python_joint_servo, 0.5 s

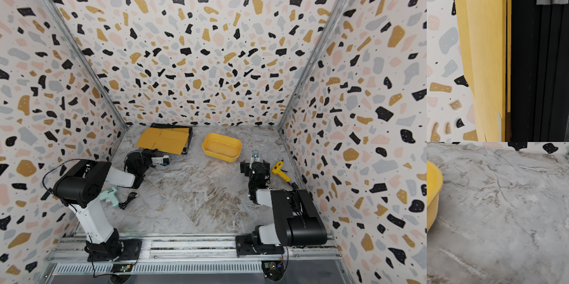R joints 0 85 19 43 14 -5, 369 -342 98, 90 -23 -37, -17 -97 19, 94. L joints -9 114 38 58 5 92, 472 219 78, 94 -21 -28, -27 6 -96, 3. Camera -62 -91 791, 64 -3 -77, -3 -100 2
right.servo_j([0.006, 1.484, 0.326, 0.752, 0.247, -0.087])
right.gripper.move(0.094)
left.servo_j([-0.152, 1.984, 0.668, 1.020, 0.083, 1.599])
left.gripper.move(0.003)

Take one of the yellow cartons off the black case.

left.servo_j([-0.149, 1.785, 0.712, 0.735, 0.078, 1.607])
left.gripper.move(0.000)
